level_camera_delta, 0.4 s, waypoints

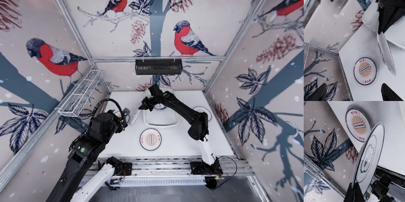R -94 570 406, -82 57 -6, 52 70 -49, 4. L -201 481 287, 2 49 87, 67 64 -37, 83. Camera 794, -1 77 64, 100 1 0

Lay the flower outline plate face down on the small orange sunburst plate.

R503478515469512510496 L537545505524470464501
